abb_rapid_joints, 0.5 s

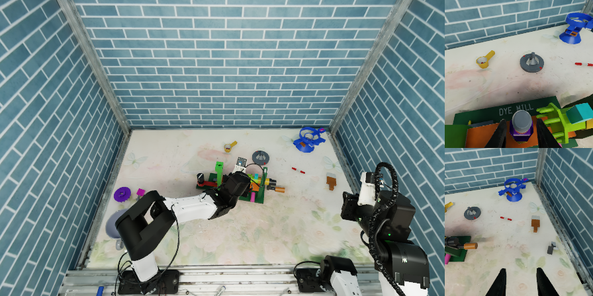R joints -10 28 54 -57 1 1, 186 -342 291, 84 -16 -53, -19 -98 0, 32. L joints -52 100 56 12 -27 -16, 352 -24 145, 82 -32 -47, -36 -93 1, 33. Camera -126 62 903, 64 -1 -77, -1 -100 1
T_ROB_R: MoveAbsJ [-9.7,28.3,54.1,-57.3,1.4,0.7], vmax, fine, tool0;
T_ROB_R: g_MoveTo 31.7;
T_ROB_L: MoveAbsJ [-52.1,100.5,56.2,12.4,-26.7,-16.4], vmax, fine, tool0;
T_ROB_L: g_MoveTo 33.1;

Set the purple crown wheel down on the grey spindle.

T_ROB_L: MoveAbsJ [-53.4,96.9,54.2,10.4,-28.0,-17.2], vmax, fine, tool0;
T_ROB_L: g_MoveTo 32.2;
